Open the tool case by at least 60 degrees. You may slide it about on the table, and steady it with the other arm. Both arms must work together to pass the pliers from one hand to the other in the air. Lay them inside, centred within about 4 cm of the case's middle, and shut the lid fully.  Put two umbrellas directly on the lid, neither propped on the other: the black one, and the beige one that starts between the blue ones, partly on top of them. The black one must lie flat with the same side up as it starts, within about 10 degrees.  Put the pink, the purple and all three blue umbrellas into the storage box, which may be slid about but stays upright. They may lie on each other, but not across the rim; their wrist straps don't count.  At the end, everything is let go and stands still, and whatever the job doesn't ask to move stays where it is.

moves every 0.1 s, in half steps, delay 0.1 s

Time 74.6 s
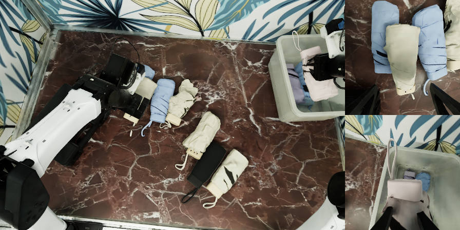C571 R608642342489580560598498521031 L471668321515594529588501453093

R548440535522520491490
R541442529520518492490
R540440528521516490490
R538442527521514490490
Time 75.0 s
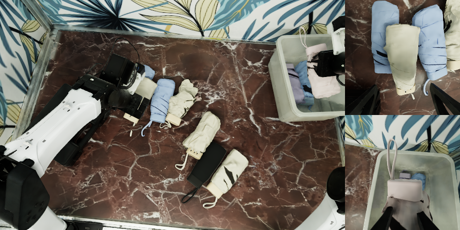C571 R612642345493579561599498514031 L471668321515594529588501453093

R538444523518514491490
R539442526520514492490
R536444522518512491490
R528446516518510491490
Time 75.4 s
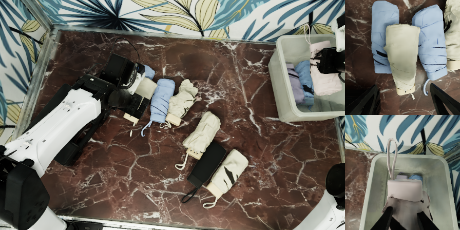C571 R615642347495578562599498510031 L471668321515594529588501453093

R522446513516508490490
R520444514518508491490
R520444514516506490490
R520444514518506491490
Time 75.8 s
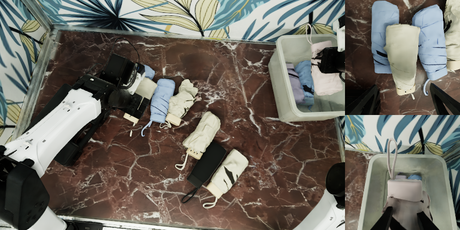C571 R616642347496578562600498509031 L471668321515594529588501453093

R518446513516504490490
R513458509512504493490
R508464506510502494490
R505472504509502495490
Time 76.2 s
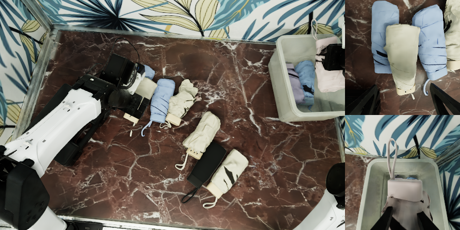C571 R618639349500576566600495506030 L471668321515594529588501453093

R502478501505500498490
R498482499
R497484496
R495488496
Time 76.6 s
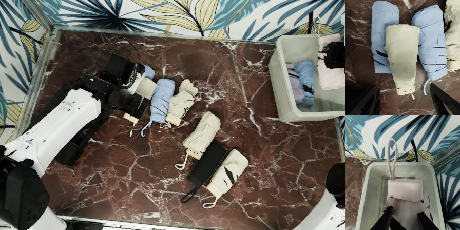C571 R618637350501574567600493505030 L471668321515594529588501453093

R496492494
R496494494
R496496494
R495500496
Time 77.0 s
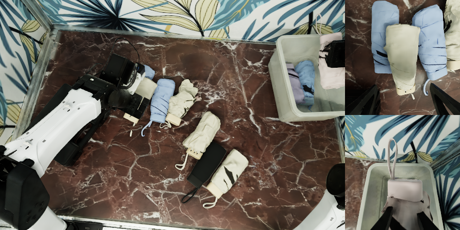C571 R618635350502573568600493505030 L471668321515594529588501453093

R497504496
R496508498
R498508499
R498508499
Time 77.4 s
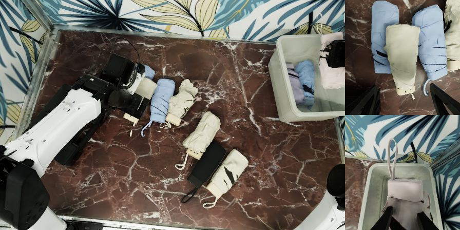C571 R618635349502573568600493505030 L471668321515594529588501453093

R498506499
R499506502
R499506502
R499506502
R499506502
R499514502497500501504 L500510491504494500494
R499524502 L500522482508486497494
R500550504490500502500 L500526482506488496488
R500572504485502504500 L502512487509490495488
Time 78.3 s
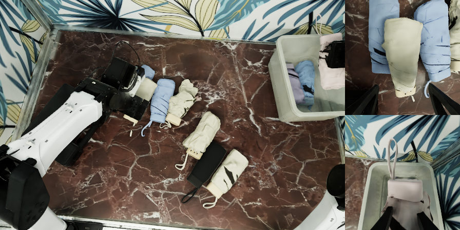C571 R618635349501574568600493506030 L471671321514595529589501454088

R502584510482502505500 L505494507514494494489
R503610513475504506500 L505496512513496495495
R505634513472504506500 L504510506511498496500
R505640509471504506500 L503522504508498497500
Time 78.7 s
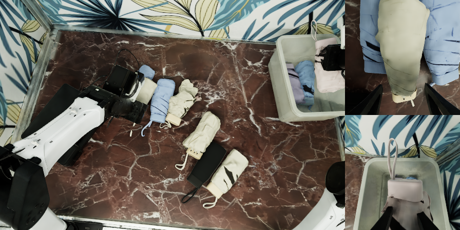C571 R618643349500577563600496506030 L471676319514594530590501457074

R504632506474504503500 L502536501508498497500
R502626505479504503500 L502540501505498498500
R499626506481504502500 L502536501
R498630508482504500500 L502530501
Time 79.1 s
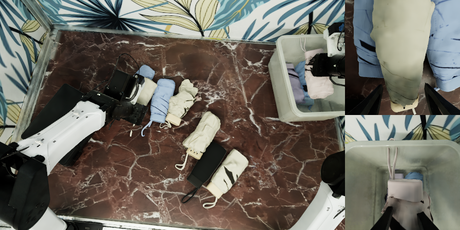C571 R619657350498583556600499505030 L471680319515594532590501457074

R499616511485504499500 L500520500
R497598510487502498500 L500512500
R496572507489502499500 L502512505
R495556506492502498500 L505514509
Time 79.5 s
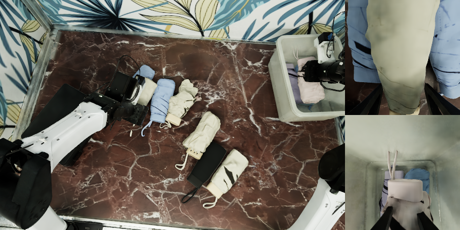C571 R619668350498585552600500504030 L471682320515593533590501457074

R496550505492502498535 L508514515
R494550504492502498535 L511508523
R495538493492500498521 L512504526
R494528481489500499500 L511506523
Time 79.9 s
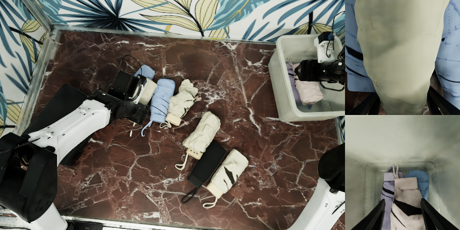C571 R620668351499584554600499504064 L472684322515594532590501457074

R493504461488500501500 L508506515
R494470448492500498500 L506504510
R498440441 L505502504
R500414442501500498500 L505502504503498499494
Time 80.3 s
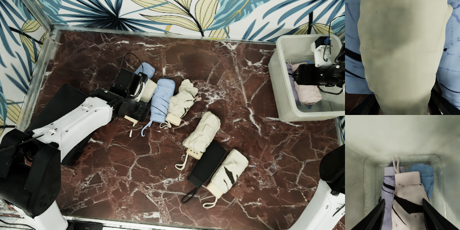C571 R618669347497586550600501504064 L473685323514593532590501457074

R500410442 L505500504503498499494
R499424435498500499500 L505500504503500499488
R482436446 L505500504503500499488
R465442458494500504500 L503502504503500499488
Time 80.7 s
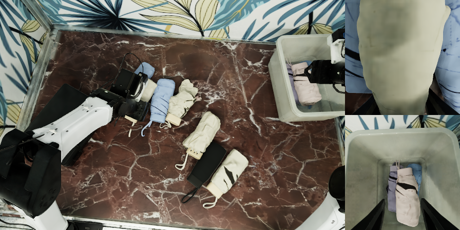C571 R618652341500583555600498502064 L473685323514593533591501458063

R457442470494500504500 L503502504502500501488
R440440482496502503500 L501502503502500501488
R427436489499504502500 L501500503500500500488
R417452488498506499529 L501502503500500500488
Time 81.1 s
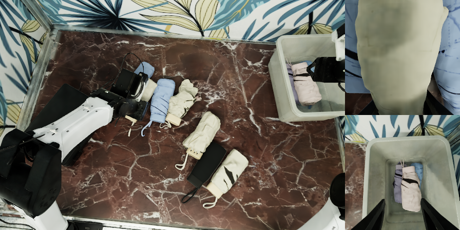C571 R613643339499583555600499503064 L473685324515593533591501458054

R415470487498508499529 L499502502500500500488
R417492484496510498516 L497486501500500500494
R420510485496512500500 L498470499500500500494
R433514492496512498500 L497440496500500500494
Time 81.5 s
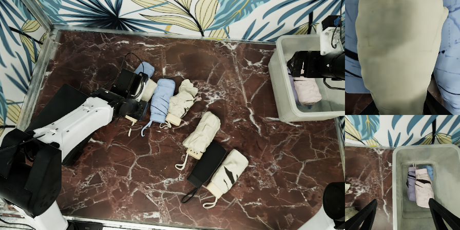C571 R597637338498582557600500503093 L473685324514593533591501458053

R442512496499512497500 L495412496500500500504
R453506497500512496500 L495390496
R453502495502512496500 L491370491
R451500496502510496500 L489358486506500496500
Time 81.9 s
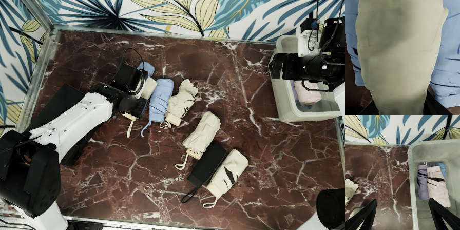C571 R587640338499583555600501501093 L473681324513594530591501458053

R452502494502510496500 L486356482506500496500
R443504494502510496500 L474366476
R435508492502510496500 L462376468500502500500
R428510493502512496500 L444402455496504500500
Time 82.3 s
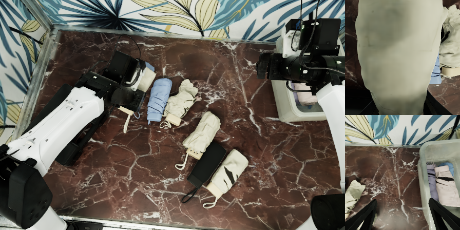C571 R576640337500583556600501499093 L472665323513594532591501458053

R424512492502512496500 L431418450495506502500
R428514492503514495500 L416440445495506502500
R431520491503514495500 L415458438493508501500
R434522490503514495500 L415476432491510500500
